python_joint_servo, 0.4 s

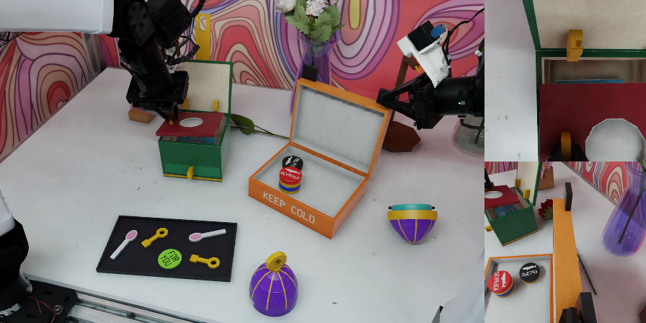R joints -7 96 73 -33 -59 -52, 402 -214 205, 40 81 -41, 90 -45 0, 0. L joints -23 96 78 -51 -6 -28, 364 174 132, 35 -3 -93, 12 -99 8, 6. Camera -243 -130 566, 74 20 -64, 26 -97 0
right.servo_j([-0.127, 1.677, 1.270, -0.579, -1.036, -0.908])
right.gripper.move(0.000)
left.servo_j([-0.402, 1.678, 1.360, -0.895, -0.110, -0.487])
left.gripper.move(0.006)

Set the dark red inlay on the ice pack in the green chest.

left.servo_j([-0.401, 1.685, 1.366, -0.868, -0.120, -0.491])
left.gripper.move(0.000)
